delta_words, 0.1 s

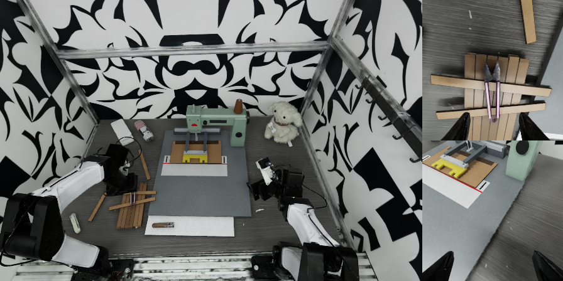R 177 768 431, -41 58 70, 87 0 50, 89. L -347 799 402, 2 99 15, 99 -5 16, 54. Camera 875, -1 77 64, 100 2 0

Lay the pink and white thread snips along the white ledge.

R open 1 L right 4 down 26 near 9 tipnear 6 ccw 3 tipleft 1 close 3
